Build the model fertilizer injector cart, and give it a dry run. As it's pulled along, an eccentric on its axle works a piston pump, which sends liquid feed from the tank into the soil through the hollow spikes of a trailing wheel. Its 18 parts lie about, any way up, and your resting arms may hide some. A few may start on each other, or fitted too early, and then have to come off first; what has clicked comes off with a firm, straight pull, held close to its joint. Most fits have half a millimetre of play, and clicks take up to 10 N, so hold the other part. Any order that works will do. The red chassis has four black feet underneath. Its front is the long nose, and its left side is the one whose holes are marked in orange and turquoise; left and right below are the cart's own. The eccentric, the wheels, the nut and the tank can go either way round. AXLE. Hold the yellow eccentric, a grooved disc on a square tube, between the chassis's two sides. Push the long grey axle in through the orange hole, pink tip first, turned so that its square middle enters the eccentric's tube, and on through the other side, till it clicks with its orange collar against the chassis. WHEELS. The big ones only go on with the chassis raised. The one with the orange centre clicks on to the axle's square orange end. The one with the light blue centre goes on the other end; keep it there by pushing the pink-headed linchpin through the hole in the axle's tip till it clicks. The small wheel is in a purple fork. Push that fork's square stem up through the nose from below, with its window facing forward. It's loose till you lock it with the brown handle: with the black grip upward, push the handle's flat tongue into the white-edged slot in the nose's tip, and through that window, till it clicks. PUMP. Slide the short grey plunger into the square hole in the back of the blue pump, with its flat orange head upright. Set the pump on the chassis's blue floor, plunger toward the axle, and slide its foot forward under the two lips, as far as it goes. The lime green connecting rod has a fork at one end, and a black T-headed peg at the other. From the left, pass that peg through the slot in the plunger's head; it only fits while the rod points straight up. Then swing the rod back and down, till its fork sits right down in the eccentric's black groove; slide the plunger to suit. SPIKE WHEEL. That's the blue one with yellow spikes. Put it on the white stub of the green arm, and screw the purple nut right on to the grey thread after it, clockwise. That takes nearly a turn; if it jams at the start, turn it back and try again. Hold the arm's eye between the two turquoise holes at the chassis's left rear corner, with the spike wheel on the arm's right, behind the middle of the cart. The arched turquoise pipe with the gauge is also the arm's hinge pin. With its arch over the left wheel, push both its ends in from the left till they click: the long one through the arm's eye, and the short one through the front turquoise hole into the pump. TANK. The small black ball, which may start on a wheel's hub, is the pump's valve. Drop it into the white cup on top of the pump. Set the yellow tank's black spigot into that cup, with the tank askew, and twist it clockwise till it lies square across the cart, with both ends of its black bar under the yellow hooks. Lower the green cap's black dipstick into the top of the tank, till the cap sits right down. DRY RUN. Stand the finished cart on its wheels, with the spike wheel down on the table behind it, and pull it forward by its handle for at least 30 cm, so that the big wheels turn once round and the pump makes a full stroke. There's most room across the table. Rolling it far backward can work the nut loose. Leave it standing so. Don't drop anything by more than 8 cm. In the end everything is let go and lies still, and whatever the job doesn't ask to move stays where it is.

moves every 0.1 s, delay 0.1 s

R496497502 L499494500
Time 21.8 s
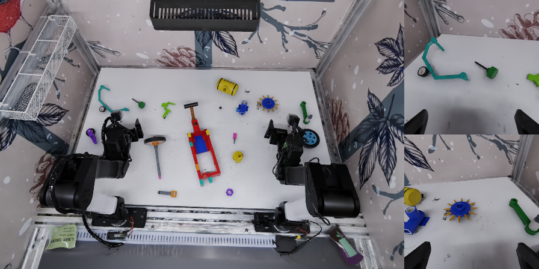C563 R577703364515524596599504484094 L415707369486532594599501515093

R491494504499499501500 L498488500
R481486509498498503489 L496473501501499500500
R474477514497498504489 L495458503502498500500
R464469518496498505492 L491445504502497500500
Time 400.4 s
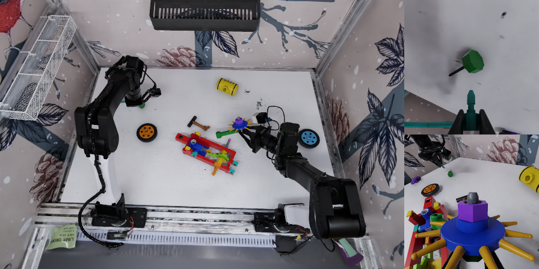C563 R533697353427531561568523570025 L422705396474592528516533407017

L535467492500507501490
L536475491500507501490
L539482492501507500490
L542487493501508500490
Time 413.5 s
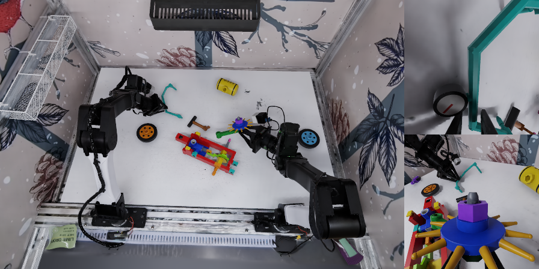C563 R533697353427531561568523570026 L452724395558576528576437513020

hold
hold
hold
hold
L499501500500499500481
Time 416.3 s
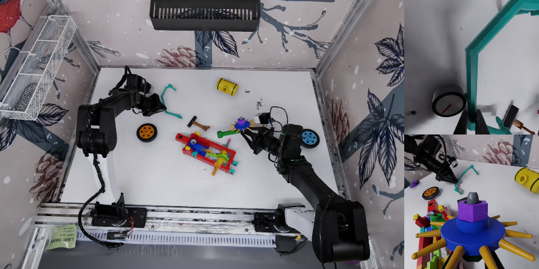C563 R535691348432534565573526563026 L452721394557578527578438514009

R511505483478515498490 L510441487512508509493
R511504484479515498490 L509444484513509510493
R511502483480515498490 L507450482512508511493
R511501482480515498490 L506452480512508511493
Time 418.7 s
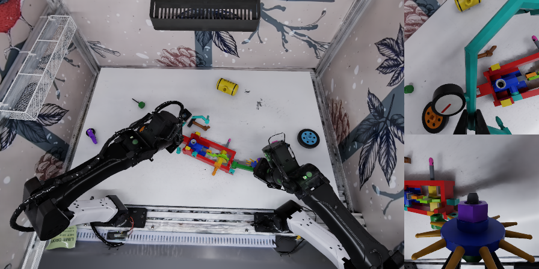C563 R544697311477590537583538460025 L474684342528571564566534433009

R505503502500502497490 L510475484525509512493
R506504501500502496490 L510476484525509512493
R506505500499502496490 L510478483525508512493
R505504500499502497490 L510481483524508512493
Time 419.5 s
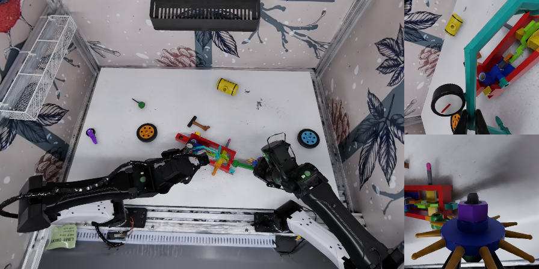C563 R545698312480590539583536459025 L482687324531554579527574439009

L512492483522507508493
L512497485520506507493
L511503486519505506493
L511503488517504504493
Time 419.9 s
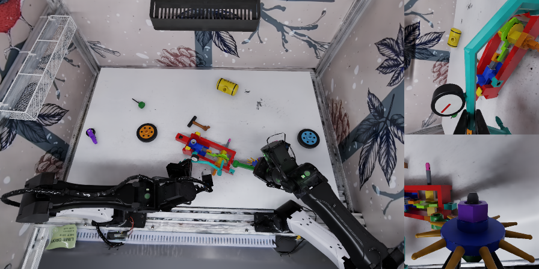C563 R545698312480590538584536459025 L484692316535544583509586450009

L512503489516504503493
L512500490514503501493
L512499491513503500493
L511499492511502499493
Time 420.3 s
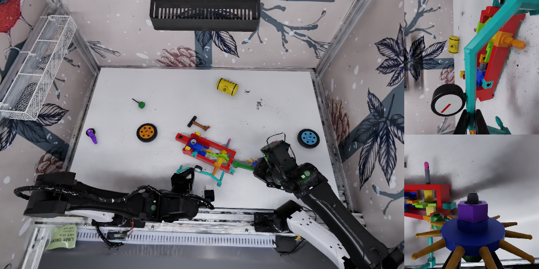C563 R545698312480590538584535459025 L487699311538538585496592461009

L510500492511502499493
L510499493510502498493
L510498493509502498493
L510496495508501497493
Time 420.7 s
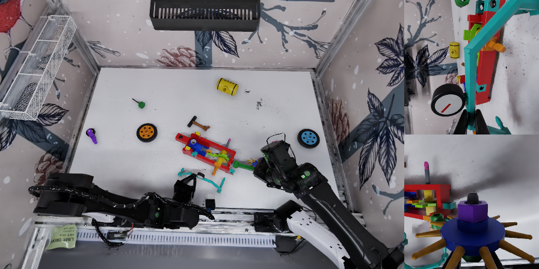C563 R545698312480590538584535459025 L488705308540534585488594468009

L510495495507501496493
L507493497506500496493
L508492501505499496493
L509491504505499495493
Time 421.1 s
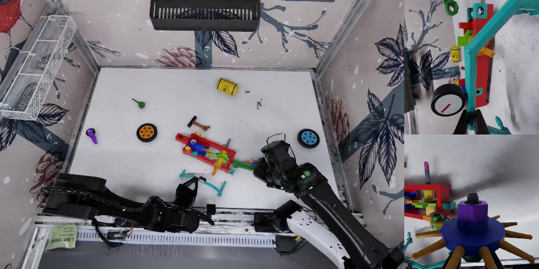C563 R545698312480590538584535459025 L490707307542531585486595473009

L508491504504499495493
L507490506504499495493
L508488508503498495493
L508489511503498495493
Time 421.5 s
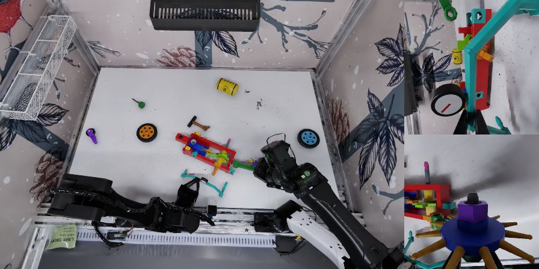C563 R545698312480590538584535459025 L491707307543529585485596475009

L508490510502498496493
L508490507502499495493
L507491504501500495493
L506491502501500495493
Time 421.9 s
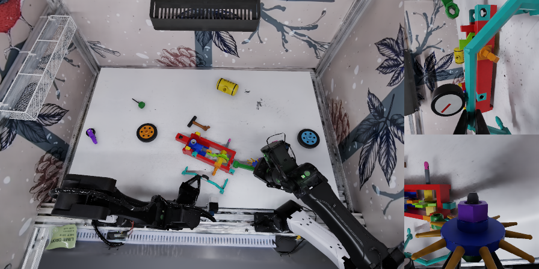C563 R545698312480590538584535459025 L492707309543527586485596477009

L505491502500499495493
L505491502500499496493
L505492502500499496493
L504492502500499496493
L505492502500499496493
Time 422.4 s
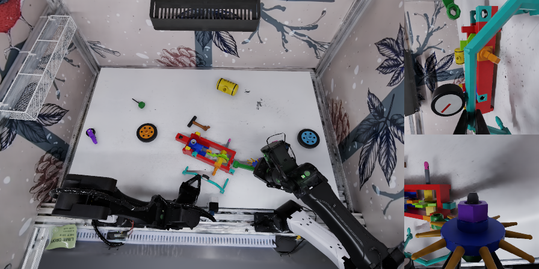C563 R545698312480590538584535459025 L492707309543527586486596477009

L505492501500499496493
L504493500500499497493
L502496500
hold
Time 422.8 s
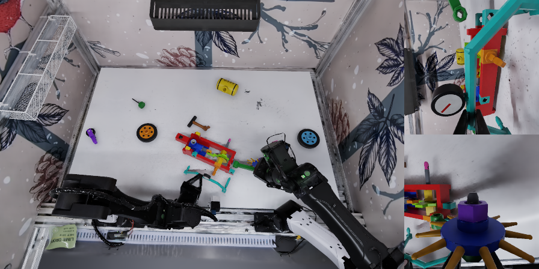C563 R545698312480590538584535459025 L494705309543526586488596476009

hold
hold
hold
hold
hold
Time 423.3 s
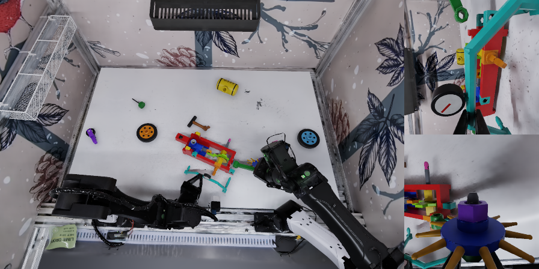C563 R545698312480590538584535459025 L494705309543526586489597476009

R499502502497500501490
R499505503494500502490
R499508505490499504490
R498509507488498505490
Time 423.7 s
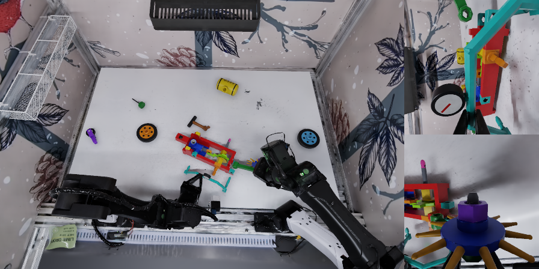C563 R546701312480593532583533455025 L493705310543526587490597476009

R496506507489497506490
R493502507491495507490
R493498505496495505490
R495496503499496504490
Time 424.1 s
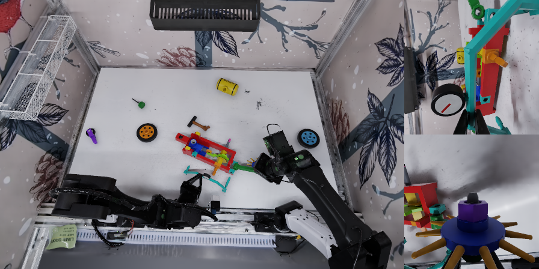C563 R546704314477595520581530450025 L493705310543526587489597476009

R496495503501497503490
R496495502501497502490
R496498502501497502490
R497500502501498502490
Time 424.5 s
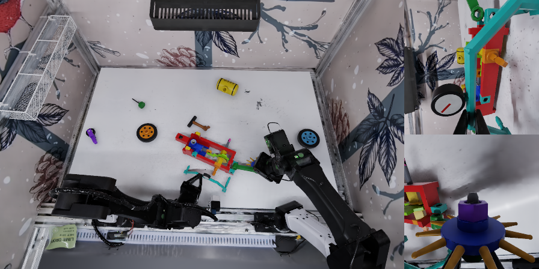C563 R546704314476595520582531451025 L493705310543526587489597476009

R498502502
R499504501
R500505502
R501505502
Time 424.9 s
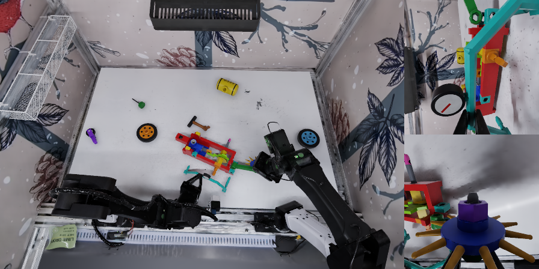C563 R545704315474594521582533453025 L493705310543526587489597476009

R502505502501499499490
R502505501
R502505500503500498490
R502505499505500497490
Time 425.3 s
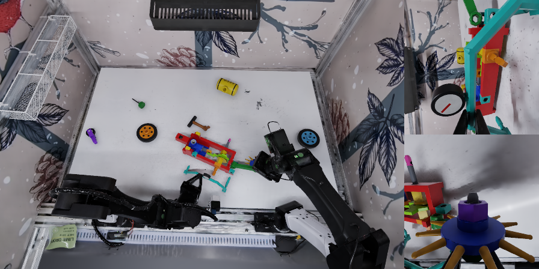C563 R545704315474594521582533453025 L493705310543526587489597476009

R502504499507500497490
R502503499507501496490
R502504499506502496490
R503504500506503496490
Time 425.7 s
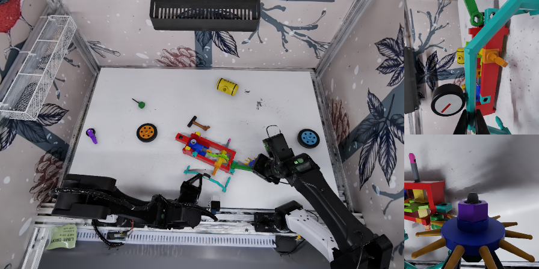C563 R544704314475593527584534458025 L493705310543526587489597476009

R504505500506503496490
R505505500507503495490
R504506500506503495490
R504507500505504495490
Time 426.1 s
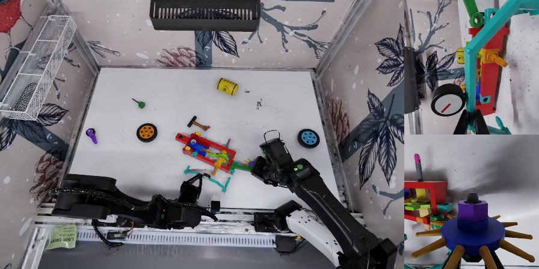C563 R543704313477592533585535460025 L493705310543526587489597476009

R504510499503504496490
R504512499502503497490
R505512500501503497490
R504509501500502498490
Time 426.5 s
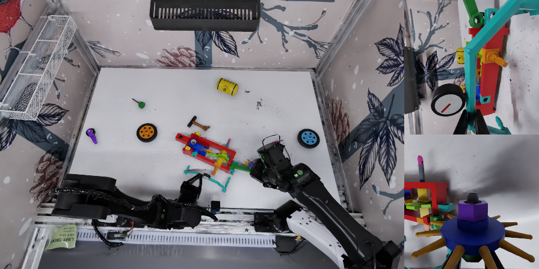C563 R543704313478590537584536460025 L493705310543526587489597476009

R504509501500502497490
R504509501500502497490
R504509501500502497490
R505509501500502497490
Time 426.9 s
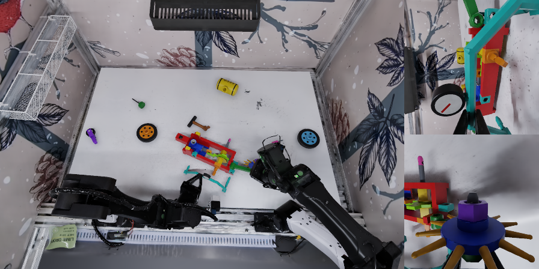C563 R543704313478590537584537460025 L493705310543526587489597476009

R505509501500502497490
R504509501500502497490
R504509501500502497490
R504509501500501497490
R504509501500501497490
R504509501499501497490
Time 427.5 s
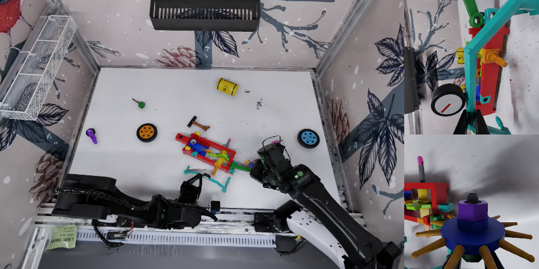C563 R543705313478590537584537460025 L493705310543526587489597476009

R505509501499501497490
R505505501500501497490
R504500501500502497490
R504497500500502497490
R505493500500502497490
R505493501497502498490
R506494502494502500490
R505495503491501502490
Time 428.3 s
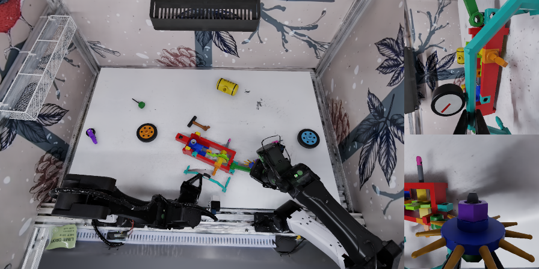C563 R544704313480592535584535457025 L493705310543526587489597476009

R503495503489500504490
R501495502489498505490
R501495501490498505490
R501497500493497503490
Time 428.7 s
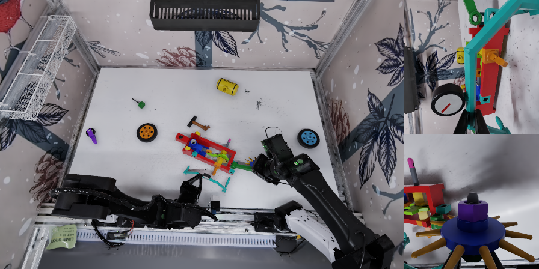C563 R545704314476594523581533451025 L493705310543526587489597476009

R501496499497497502490
R500494499
R500494498
R500496498
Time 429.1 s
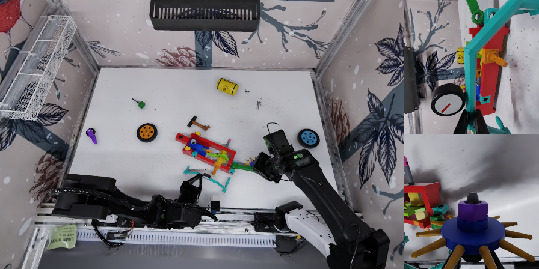C563 R545705315475595521581532452025 L493705310543526587489597476009

R500498498
R500501498
R499502499
R500502500
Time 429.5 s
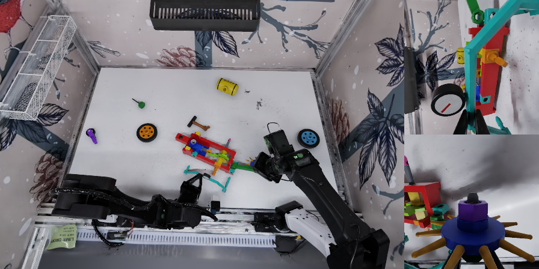C563 R545705315475595521582532452025 L493705310543526587489597476009

R501502501
R501502502501500500490
R501503502
R500503501504500498490
R500503500506500498490
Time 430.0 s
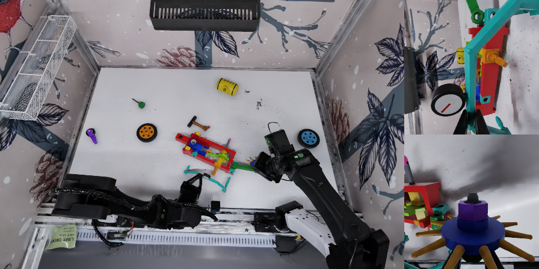C563 R545705315475595521582532452025 L493705310543526587489597476009

R500502500507501497490
R501502500507501497490
R500502500507502497490
R501503499507502497490
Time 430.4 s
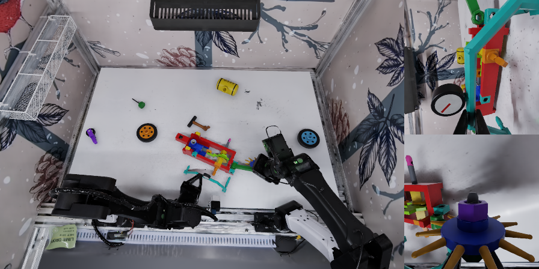C563 R545705314477593527584533456025 L493705310543526587489597476009

R501503499507503497490
R502503499506503497490
R501504499505503497490
R502505499505503498490
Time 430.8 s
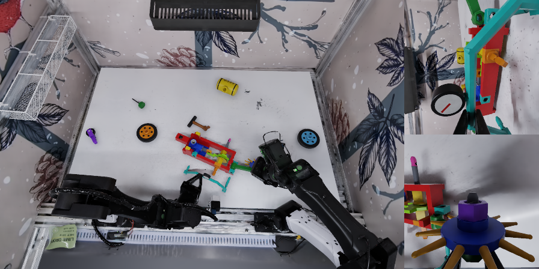C563 R544705314480592533585533458025 L493705310543526587489597476009

R501507499504502498490
R501508498502502499490
R501506499
R501504499
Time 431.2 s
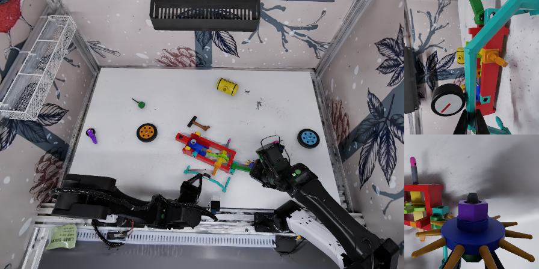C563 R544707313481592536585533459025 L493705310543526587489597476009

R501503499
R501503500
R501503500
R501503500
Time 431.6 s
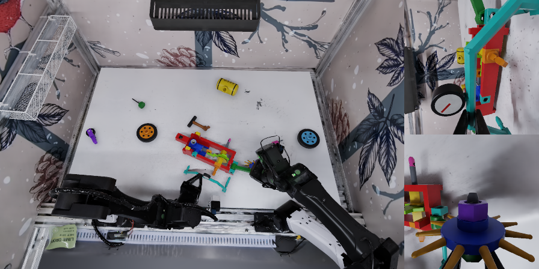C563 R544707313482592536585533458025 L493705310543526587489597476009

R501502500
hold
hold
hold
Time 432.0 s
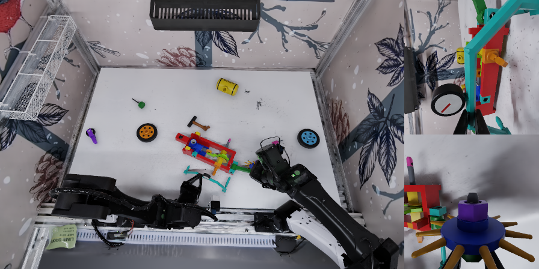C563 R544708313482592536584533458025 L493705310543526587489597476009

hold
R500503500502500500490
R500505500503499501490
R500505501503499501490
R499502501
R499500502
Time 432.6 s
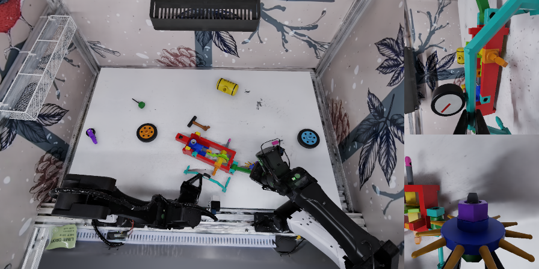C563 R545709312481591538584535459025 L493705310543526587489597476009

R499500502
hold
hold
hold
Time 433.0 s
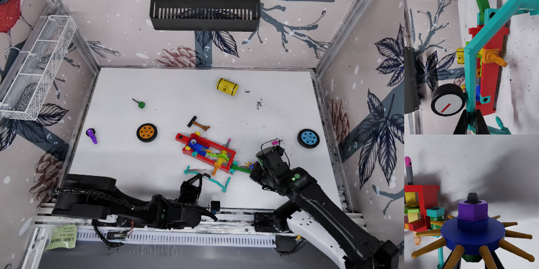C563 R545709313481590538584535459025 L493705310543526587489597476009

hold
hold
hold
hold
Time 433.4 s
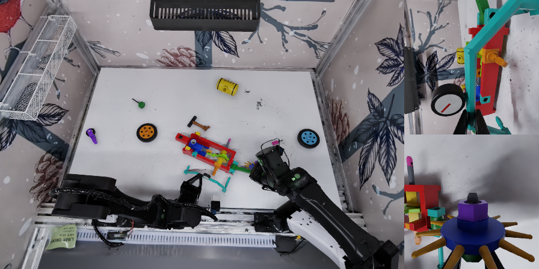C563 R544709313481590539585535460025 L493705310543526587489597476009

R500500499 L501499504
R501501498500501500490 L502499507501500500493
R501501498 L503499510
R501501499 L504499511501500499493
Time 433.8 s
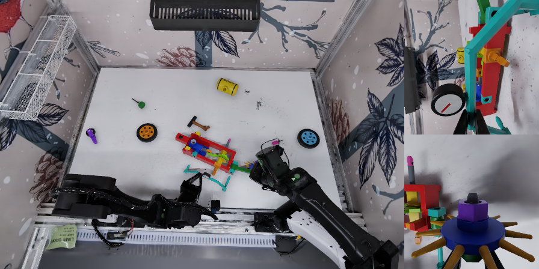C563 R544709313481590539585535460025 L493704311542525587489597477009

L505501507
R502501499 L505503503
L504504501
L503505501
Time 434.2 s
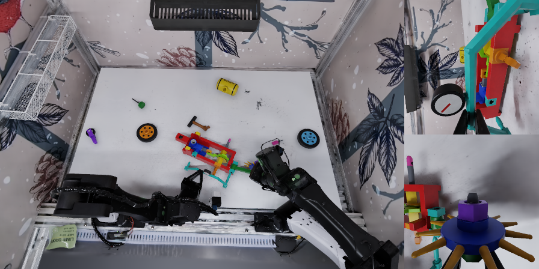C563 R544709313481590539585535460025 L494703313542524587491597478009

L502505501
L502504502
R501500499 L502502503
L501501504
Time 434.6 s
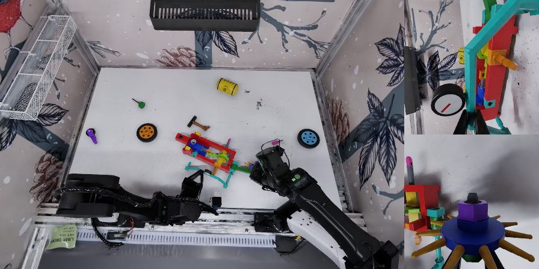C563 R544709313481590539584535459025 L494705313543525587490597478009

R501501499 L502500504
R501501499 L502499504
R500501499 L502499504
L503499504
